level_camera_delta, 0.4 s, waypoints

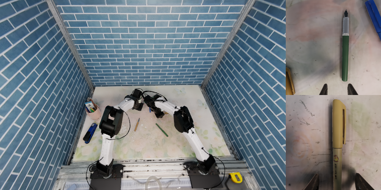R 156 888 521, 38 92 14, 33 1 -94, 48. L -35 860 576, 16 91 39, 92 0 -38, 27. Camera 906, 0 77 64, 100 0 0

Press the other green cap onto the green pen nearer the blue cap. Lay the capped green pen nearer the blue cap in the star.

R500492499500498500504 L500501499500500500499
